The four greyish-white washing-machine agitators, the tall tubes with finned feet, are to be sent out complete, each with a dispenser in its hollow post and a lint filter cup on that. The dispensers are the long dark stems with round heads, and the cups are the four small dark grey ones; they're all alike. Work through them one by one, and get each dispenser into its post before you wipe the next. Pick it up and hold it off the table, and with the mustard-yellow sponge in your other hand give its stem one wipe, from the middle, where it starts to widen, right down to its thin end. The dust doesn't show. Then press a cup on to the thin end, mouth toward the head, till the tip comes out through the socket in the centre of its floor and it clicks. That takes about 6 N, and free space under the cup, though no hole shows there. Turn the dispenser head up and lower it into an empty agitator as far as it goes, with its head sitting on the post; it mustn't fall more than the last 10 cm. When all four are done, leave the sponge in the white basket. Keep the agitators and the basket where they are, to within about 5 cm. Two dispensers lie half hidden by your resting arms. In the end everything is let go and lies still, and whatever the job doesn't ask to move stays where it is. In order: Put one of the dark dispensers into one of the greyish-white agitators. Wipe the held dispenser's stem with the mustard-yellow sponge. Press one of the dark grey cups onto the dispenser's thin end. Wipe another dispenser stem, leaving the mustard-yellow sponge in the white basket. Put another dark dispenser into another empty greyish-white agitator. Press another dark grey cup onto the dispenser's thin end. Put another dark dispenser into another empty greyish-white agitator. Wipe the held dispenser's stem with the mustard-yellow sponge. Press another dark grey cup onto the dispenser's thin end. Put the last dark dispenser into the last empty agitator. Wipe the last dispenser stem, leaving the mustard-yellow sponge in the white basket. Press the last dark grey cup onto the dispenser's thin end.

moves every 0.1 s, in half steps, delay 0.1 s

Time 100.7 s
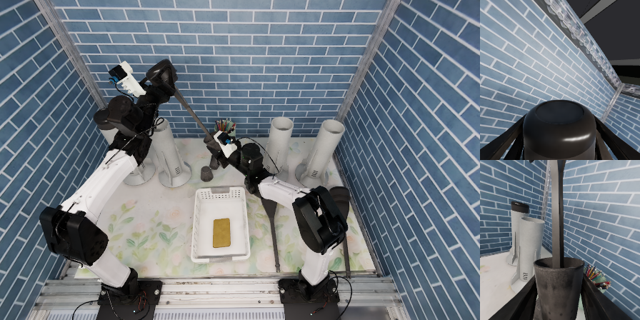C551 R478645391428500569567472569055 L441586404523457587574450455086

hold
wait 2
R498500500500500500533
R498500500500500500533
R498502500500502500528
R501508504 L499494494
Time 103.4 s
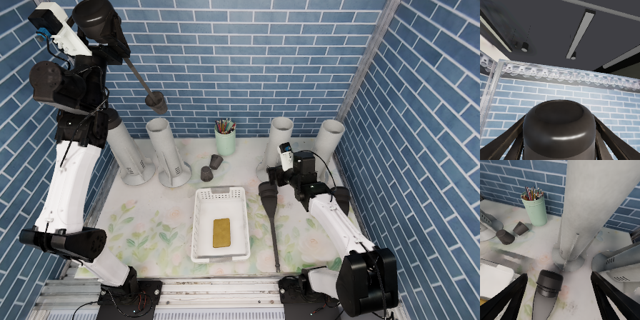C551 R548668379483561577596492528091 L421544385510438578599497484086

R641548446452546491500 L504556549483492516490
R641544446452544491500 L503536530488496511490
R639546447451544494500 L502530526490498509490
R639552447449542492500 L502530526490498509490
R639554445447538493500 L502530526490498509490
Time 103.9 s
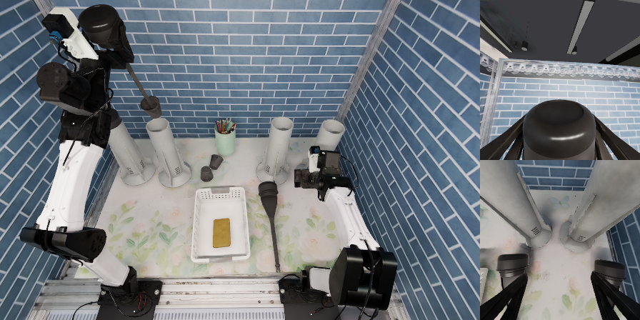C551 R579676372509581559600492497091 L421547387511440580599501487086

R636548452446532489500 L500530527489498507490
R634544461445526485500 L501524522491500504490
R616552476449514484500 L500518516494500501490
R600560488453504483500 L501512512
R570568493464498486500 L500508510
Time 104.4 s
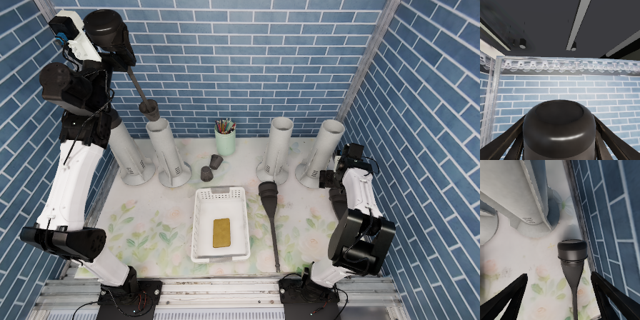C551 R606686369525592529596480481091 L421550390512444582599503488086

R551568498473496490500 L500502506
R528544497484496494500
R518520500493496496500
R510504498
R507500496
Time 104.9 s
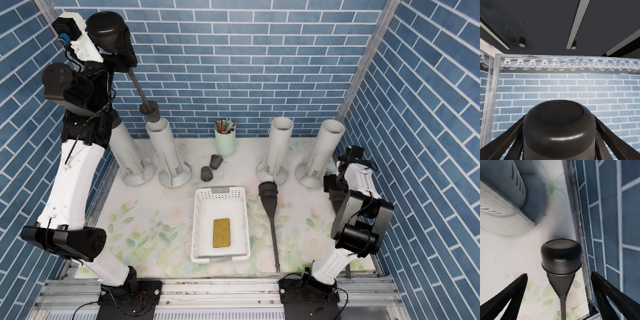C551 R612695370527594520596475485091 L421551391512445583599503488086

R507502494 L499496496
R505502495 L499492494
R505502495 L498492492
R501502496 L498492492
L499492494
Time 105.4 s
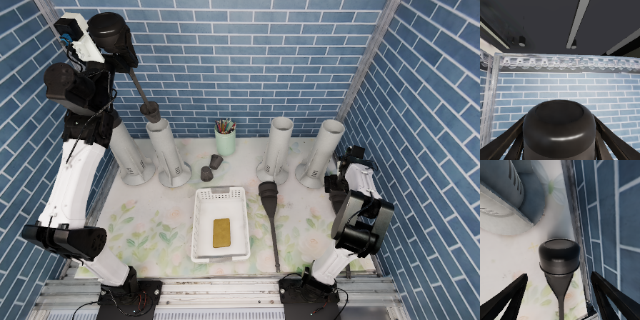C551 R613695370528594519596475486091 L421551391512445583599503488086

L500492494
L499492494
L499496496
hold
hold
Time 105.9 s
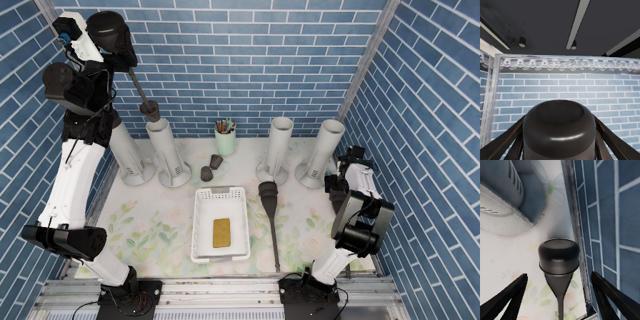C551 R613695370528594519596474486091 L421551391512445582599503488086

hold
L499512502
L496526509498500500490
L496540516494500500490
L498546517494500500490
L502538508496502499490
L502530500
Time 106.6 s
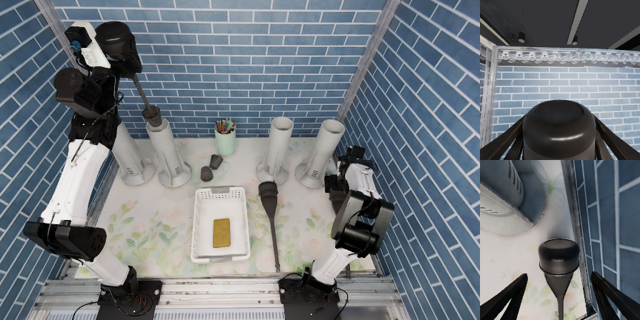C551 R613695370528594519596474486091 L421560397512449585599503488086

L501524496502502500490
L503522495502502500490
L504526499
L505534503500502500490
L507546504498502500490
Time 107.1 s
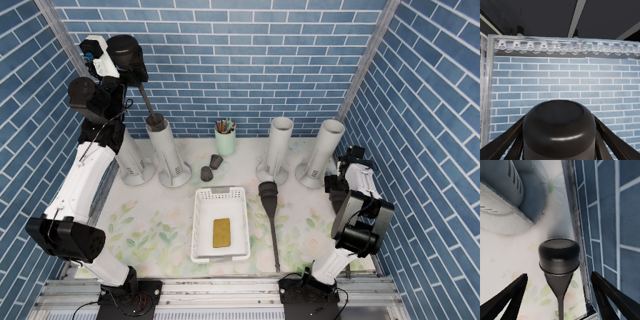C551 R613695369528594519596475486091 L421569401512452587599503488086

L508552506498502500490
L508560506498502500490
L508566506498502500490
L507570504498502500490
L509572502498502500490
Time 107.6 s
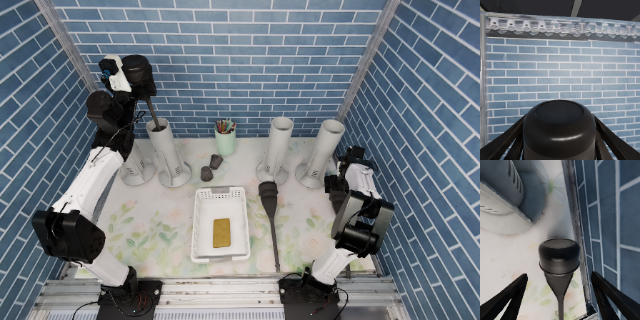C551 R612695369528594519596475486091 L422587407512460591599503488086

L507570494
L507566488504502499490
L506558482508502498490
L506546476512502499490
L506532474514502499490
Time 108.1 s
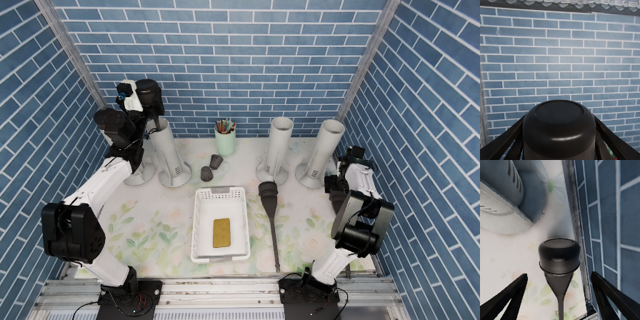C551 R612695369528594519596475486091 L422608410512465593599502488086

L506524474514502499490
L506518476514502499490
L507518480512502499490
L508520484510502500490
L507522488508502498490
